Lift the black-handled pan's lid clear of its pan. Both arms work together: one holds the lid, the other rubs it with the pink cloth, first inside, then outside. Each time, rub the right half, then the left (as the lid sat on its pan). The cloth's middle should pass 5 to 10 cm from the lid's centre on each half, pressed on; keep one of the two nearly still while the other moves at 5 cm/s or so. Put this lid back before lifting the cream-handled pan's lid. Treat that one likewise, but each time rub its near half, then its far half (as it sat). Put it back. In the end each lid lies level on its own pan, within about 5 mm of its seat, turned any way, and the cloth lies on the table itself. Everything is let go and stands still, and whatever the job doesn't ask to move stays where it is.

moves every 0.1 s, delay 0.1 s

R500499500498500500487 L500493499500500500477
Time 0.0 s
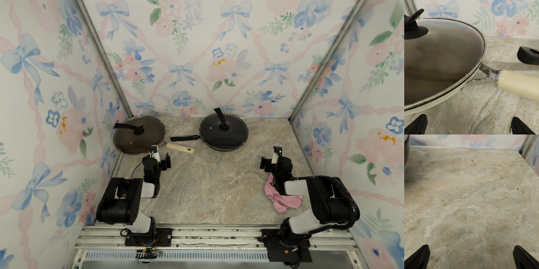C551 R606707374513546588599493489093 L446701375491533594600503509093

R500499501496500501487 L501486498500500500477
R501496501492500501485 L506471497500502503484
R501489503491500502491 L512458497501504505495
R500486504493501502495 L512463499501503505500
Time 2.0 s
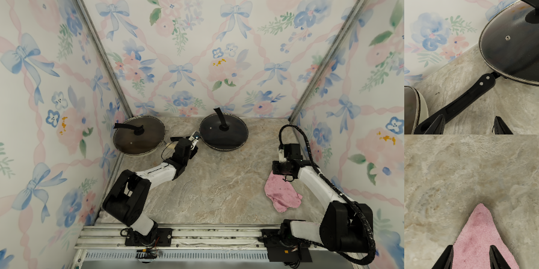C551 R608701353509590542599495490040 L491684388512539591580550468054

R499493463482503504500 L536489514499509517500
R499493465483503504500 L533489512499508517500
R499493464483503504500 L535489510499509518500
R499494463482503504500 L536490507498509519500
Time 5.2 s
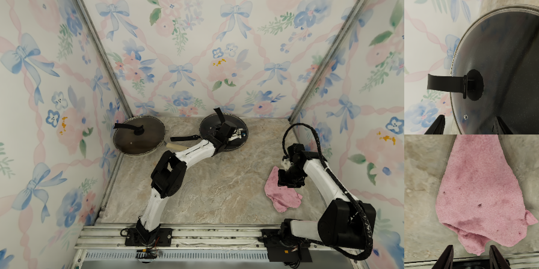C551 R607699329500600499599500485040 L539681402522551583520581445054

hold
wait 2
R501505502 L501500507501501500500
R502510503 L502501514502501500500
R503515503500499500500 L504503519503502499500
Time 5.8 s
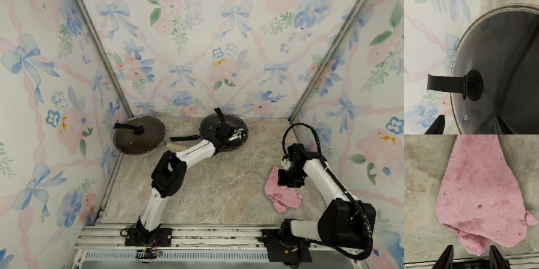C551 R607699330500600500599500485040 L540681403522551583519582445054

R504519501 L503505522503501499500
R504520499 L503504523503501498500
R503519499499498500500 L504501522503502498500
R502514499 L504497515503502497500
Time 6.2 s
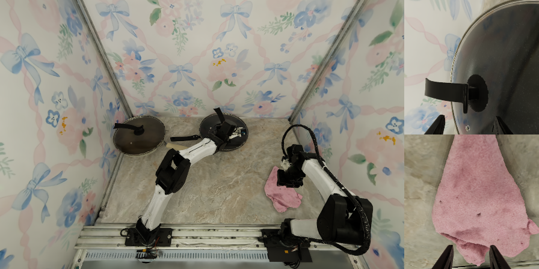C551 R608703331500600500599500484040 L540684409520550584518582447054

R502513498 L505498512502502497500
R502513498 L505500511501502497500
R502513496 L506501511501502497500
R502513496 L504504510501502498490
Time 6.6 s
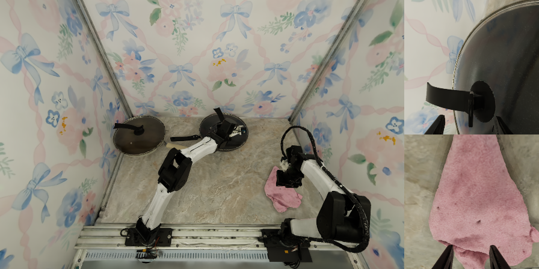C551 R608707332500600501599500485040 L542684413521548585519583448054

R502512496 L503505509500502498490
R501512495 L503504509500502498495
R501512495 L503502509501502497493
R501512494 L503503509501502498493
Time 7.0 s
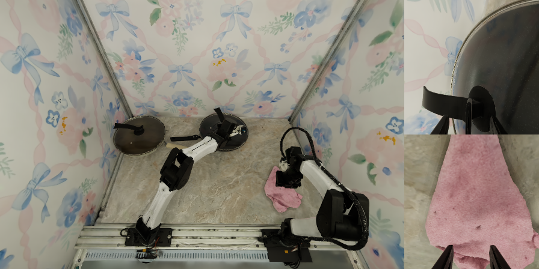C551 R609708332500600501599500485040 L542686414521549585519583448043

R501510494 L503502507
R501508494 L503500506
R501506494 L502498504500501497500
R500506494 L501497503501501497500
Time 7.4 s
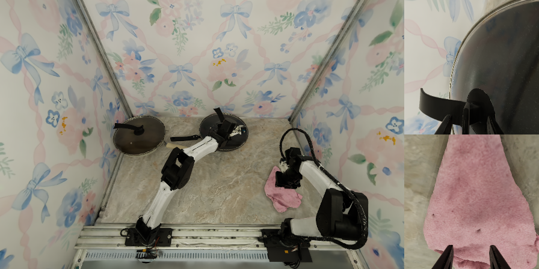C551 R609710333501600501599500485040 L543687416521549585518583448038

R500506493 L501498503500501497500
R500505494 L500500502
R500503497
hold
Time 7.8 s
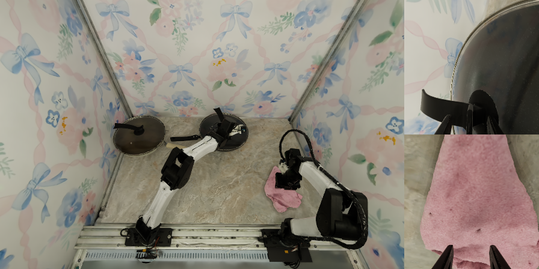C551 R609711331500600500599500486040 L543687416522548585519583448038

hold
hold
hold
hold
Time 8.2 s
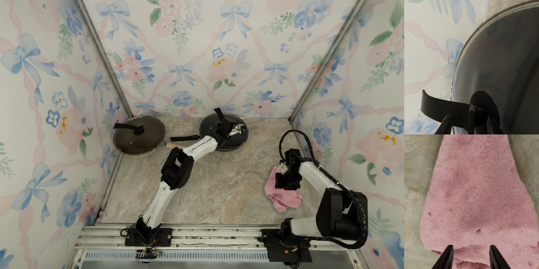C551 R609711331500600500599500486040 L543686417523548585520583448038

hold
R500503500500499500500
R500506499
R500505500
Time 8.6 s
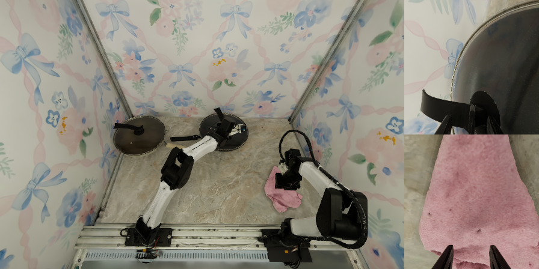C551 R609712331500600499599500487040 L543686417523548585520583448038

R500506501
R501506502
R500505501
R500506501
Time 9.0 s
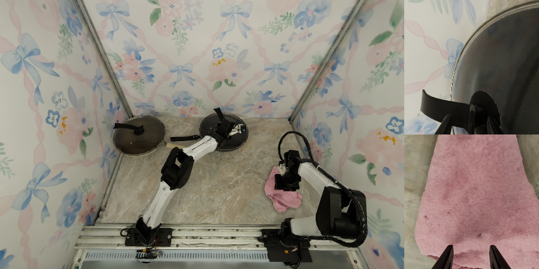C551 R609714330500600499599500487040 L543686417523548585520583448038

R500506501
R500506501
R500507501
R500500500
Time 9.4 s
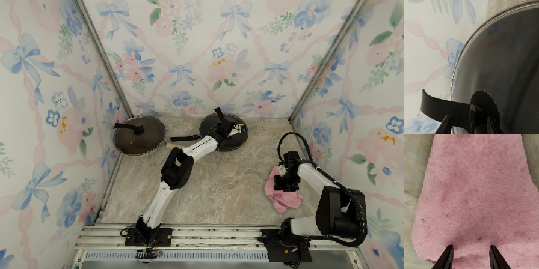C551 R609715330500600499599500487040 L543686417523548585520583448038

R500500500
R500499500
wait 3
R500499501501500500460 L501501500500501501462
R500499501501500500460 L500501500500500501462
R500499501500500500482 L500501500500500501484
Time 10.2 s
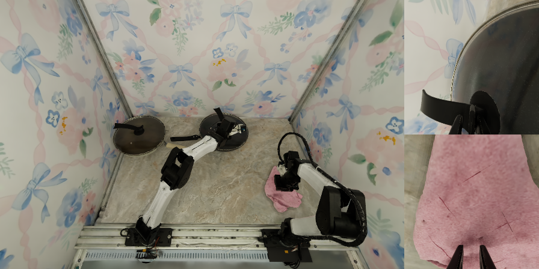C551 R608715331500600500599500487009 L543687416524548584520582447006

R500499501500500500492 L500499500501500500495
R500499501500500500492 L500499500501500500495
R500499501500500500492 L500499500501500500494
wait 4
R500495501 L502495502
R500490501 L504491504
R500479500 L505485506502500499494
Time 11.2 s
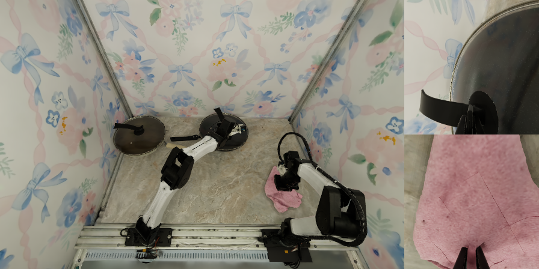C551 R608715331500600499599500487009 L543687417523548584520582447006

R500470500 L506479508503500498494
R500459499 L504471506505501497494
R500452497 L504463505506501496494
R499450493 L502453501507501495494
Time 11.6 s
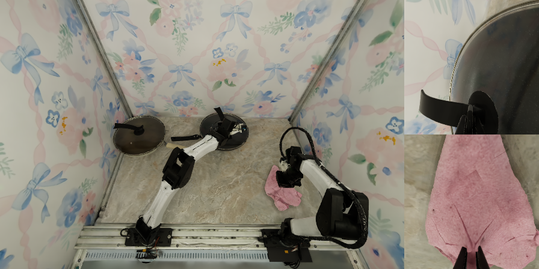C551 R609704333500600501599500487009 L544687418523549584521582447006

R499450490 L500443499509501494494
R499455488 L497435496510501493494
R498458487 L495427493511501492494
R498472487 L495428494511501492494
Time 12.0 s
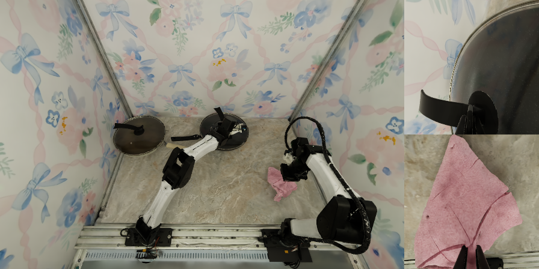C551 R609692334500600502599500487009 L544687417523549584521582447006

R499485488 L496428495511501492494
R499494489 L496428497512500492494
R499495492 L497429497512500492494
R500495495 L497429497512500492494
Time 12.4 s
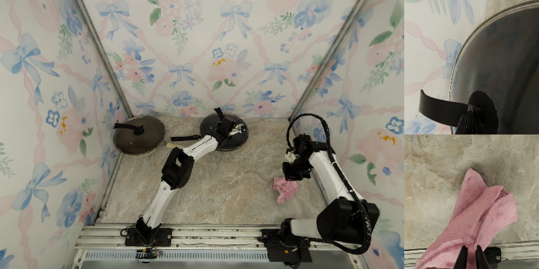C551 R608687332500600499599500487009 L543687416524549584520582446006

R500495496 L497429498512500492494
R500491497 L494424497512500491494
R500492499 L495426498513499491494
R500489500 L495423497514499490494
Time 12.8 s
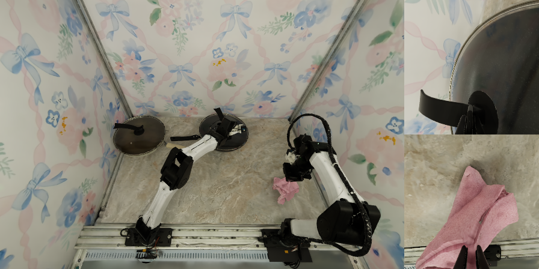C551 R608686331500600499599500487009 L542685414523552582518581444006

R500492501 L498426502515499489494
R500495500 L500430504515499488494
R500498500 L501432505515499488494
L501433505515499488494
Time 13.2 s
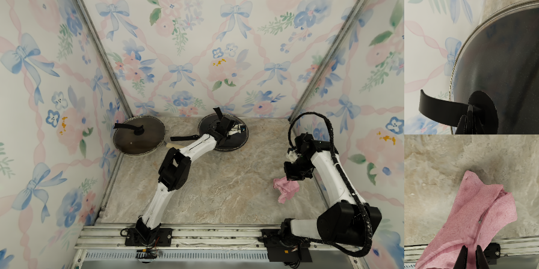C551 R608684331500600499599500487008 L541683413523552582517581444006

L501433505515499488494
L501433506516499488494
L502435506515498488494
L502443506514498489494
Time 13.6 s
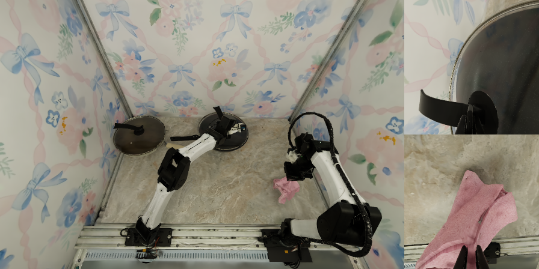C551 R608684331500600499599500487008 L541679413524550583518582445006

L503458508512498491494
L504474508509499494494
L504489508506499496494
L503496506503499498494
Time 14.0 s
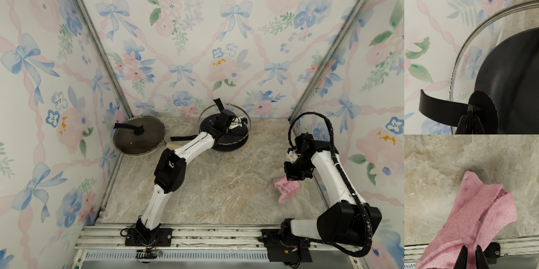C551 R608684331500600499599500487008 L541667414527541587525585453006

L503498505
L503499504
L503501504
L503504503
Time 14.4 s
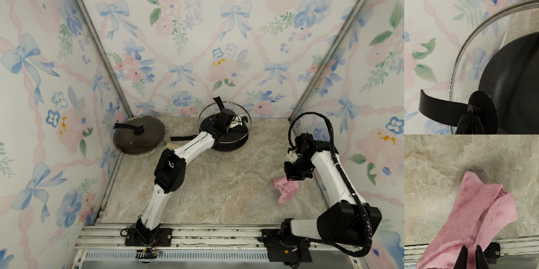C551 R608684331500600500599500487008 L541664415527538589526586455006

L503508502
L503509502
L503508502
L502508502
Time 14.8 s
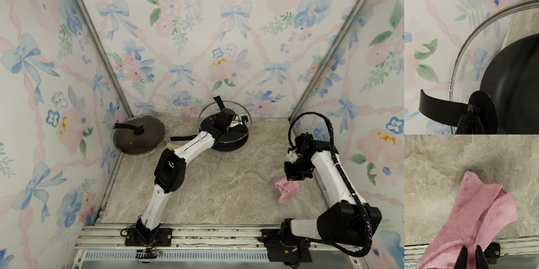C551 R608684331500600500599500487008 L541665415527538589526585455006

L502505502
hold
L501497500
L501495500
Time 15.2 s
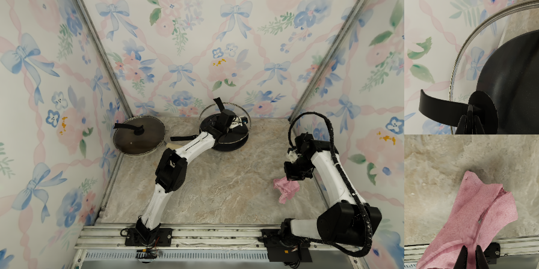C551 R608684331500600500599500487008 L542667415526539588525585454006

L501495500
L499490495501501497495
L497485490500501496494
L496477478496501491494
L494468467493502486494
L493467468493502487494
L493459461491503483494
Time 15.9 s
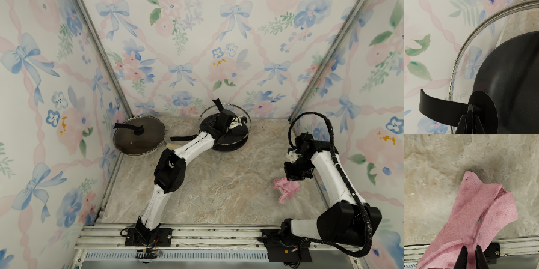C551 R608684331500600500599500487008 L540666412528542586531581450006

L495457456489504480494
L496469460489504483494
L497475456485504482494
L497481454482504481494
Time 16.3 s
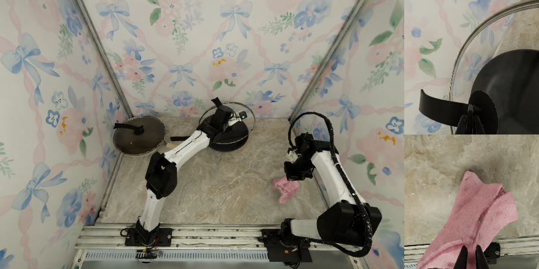C551 R608684331500600500599500487008 L539654405535541584542573447006

L495487449478504479495
L494489446476505479494
L493488447475505478494
L494487448474504477494
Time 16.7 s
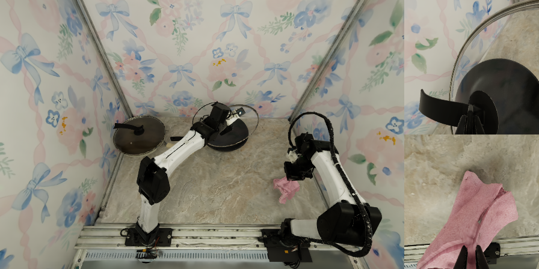C551 R608684331500600500599500487008 L538648394543546577554555437006

L493489451473504477494
L493493452472504478494
L494498455471505479495
L493502459470505479495
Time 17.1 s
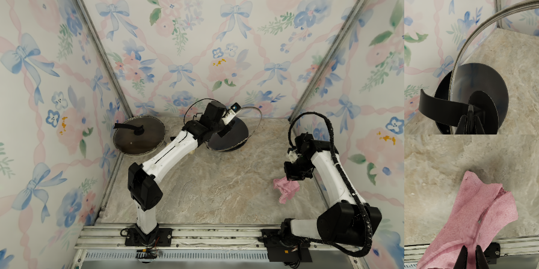C551 R608684331500600500599500487008 L537642384554549568562531428006

L491505464470505480495
L491506467470505480495
L493507469469505479495
L496506470469506478495
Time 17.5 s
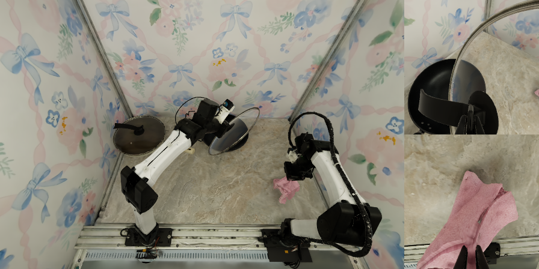C551 R608684331500600500599500487008 L534641379563552557566503425006

L498506471469507477495
L499506472470508476495
R496496499502499500492 L500506473470509475495
R492493498505499501492 L501503474472510474495
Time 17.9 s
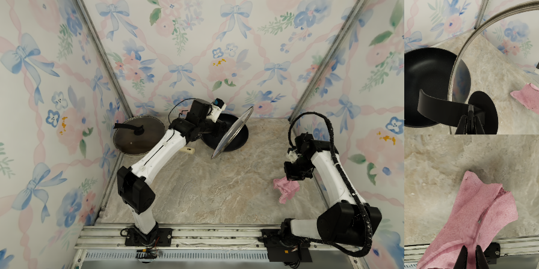C551 R608684331500600500599500487008 L531645377572552545565471430006

R483485496510497502492 L502502474473510472495
R475479495514495504492 L501501472474511472495
R467475499515492506492 L501501468474511472495
R464475502515492508492 L501500465475512473495
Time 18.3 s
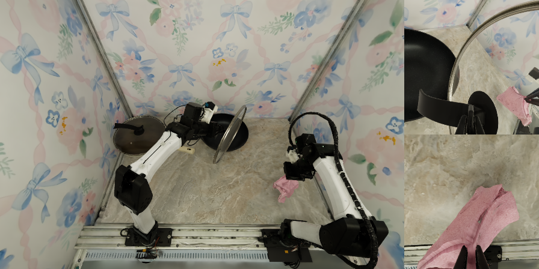C551 R603677330498599514600503493008 L529650377581546537558445440006

R470481504511493507492 L503496466479512477495
R469480509511493508492 L502497464480513478495
R468477514512492508492 L501499464480513478495
R467476517512492508492 L499502464480513479495
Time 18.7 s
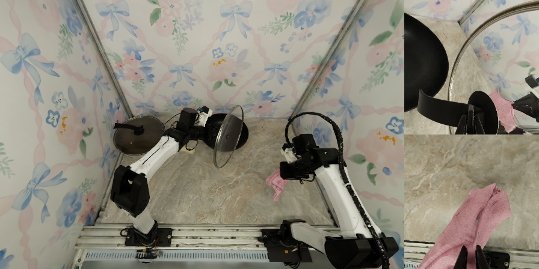C551 R593670331490597524600509504008 L528653374588536531548428449006

R466475519512491509492 L497506464479514481495
R465476521511491509492 L496508464480514481495
R462475523511490509492 L495510463479514482495
R471484519508493507492 L497504465483513485495
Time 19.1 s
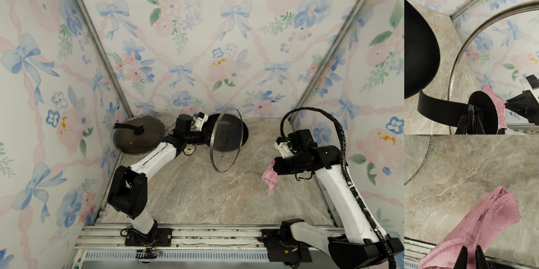C551 R583662336481592534598515516008 L526658371593527526536416460006

R470486520507493507492 L497503466483514486495
R467485522507493507492 L495505466483514485495
R460481526508490508492 L492512464481514484495
R468485522507493507492 L493512466482513488495
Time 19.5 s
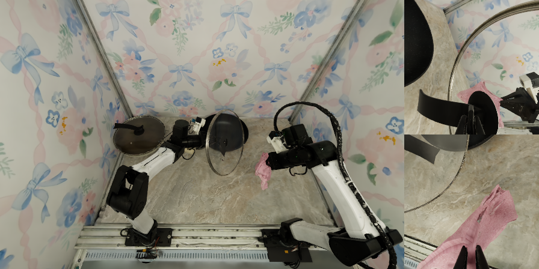C551 R576658340474590536595518524008 L526660369595519523526410466006

R468487522507493507492 L492514467481514489495
R464488522507493507492 L492514469481514488495
R456486526508491508492 L489521469480514487495
R465488522506493507492 L491523472480513491495
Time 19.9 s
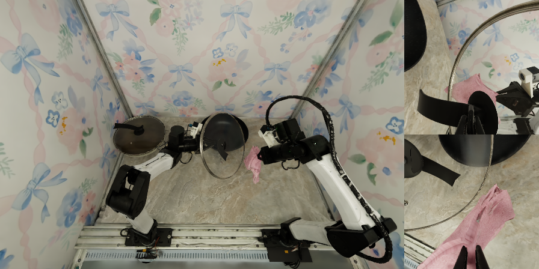C551 R565654346466586539591521535008 L522662365598508518512404475006

R464491522506493507492 L492528475479512493495
R461492522506493507492 L492532478478512494495
R455493524506492507492 L490536479477511494495
R462494521506494506492 L491536482478510496495
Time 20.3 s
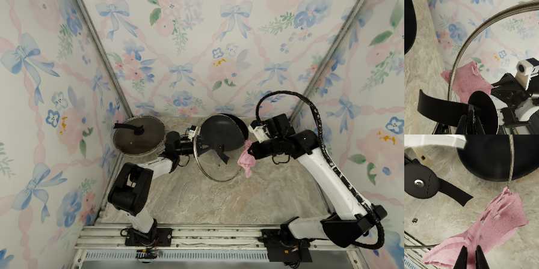C551 R555653351460583539588523542008 L520664363599499512501402481006

R467497519505495506492 L492533483479508498495
R471499516505496505492 L494528485482507499495
R471500516504496505492 L494527486483506500495
R473501515504497505492 L495530488482505501495
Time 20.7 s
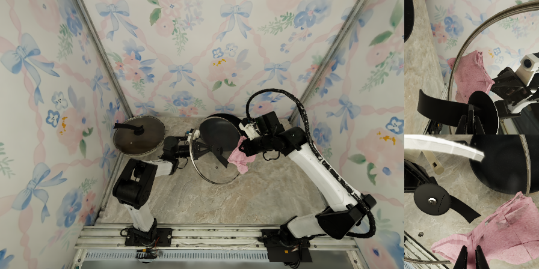C551 R548654354457581539585524546008 L519665361599495508496401485006

R476500514504498505492 L495533490481504502495
R480499512504498505492 L495535492480503503495
R483501511503498504492 L496534493480503504495
R484504510502499503492 L496534494480502504495
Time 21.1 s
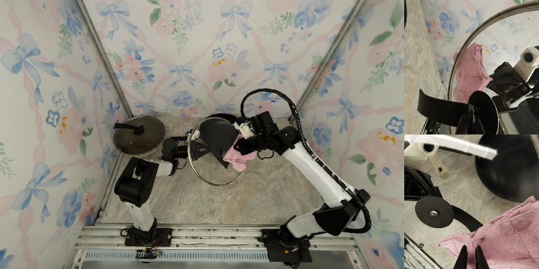C551 R543654356454580539584524549008 L518664360599492506493401485006

R484506510502499503492 L497534495480502505495
R484507509502499503492 L497535495480502505495
R486508508502499502492 L498532496482502505495
R489509507 L499524498485501504495
